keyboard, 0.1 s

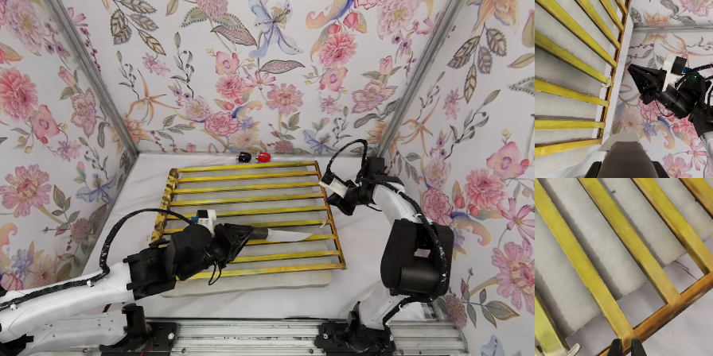R 227 700 508, -50 77 39, 50 -11 86, 5. L -47 591 320, 69 37 62, 31 -93 21, 33. Camera 842, 1 75 66, 100 -1 0

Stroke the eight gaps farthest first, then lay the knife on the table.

R> a1 s1 L> a13 r1 w3 k2 q2 l1 x33
